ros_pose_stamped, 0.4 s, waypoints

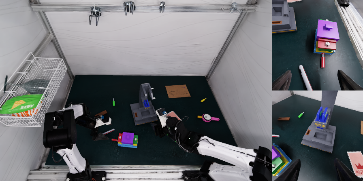R 260 -74 138, 73 44 -53, 51 -86 -1, 65. L 239 212 67, -11 -79 -60, -99 6 10, 93. Camera -121 56 877, 64 -1 -77, -1 -100 1
right_pose: {position: {x: 0.2605, y: -0.0743, z: 0.1383}, orientation: {x: -0.843, y: -0.231, z: -0.467, w: 0.134}}
right_gripper: {position: 0.0647}
left_pose: {position: {x: 0.2391, y: 0.2124, z: 0.0666}, orientation: {x: 0.629, y: -0.636, z: 0.271, w: 0.356}}
left_gripper: {position: 0.0930}

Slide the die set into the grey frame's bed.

right_pose: {position: {x: 0.2607, y: -0.0744, z: 0.1384}, orientation: {x: -0.843, y: -0.231, z: -0.466, w: 0.134}}
left_pose: {position: {x: 0.2115, y: 0.1858, z: 0.0483}, orientation: {x: 0.576, y: -0.649, z: 0.330, w: 0.372}}
left_gripper: {position: 0.0933}
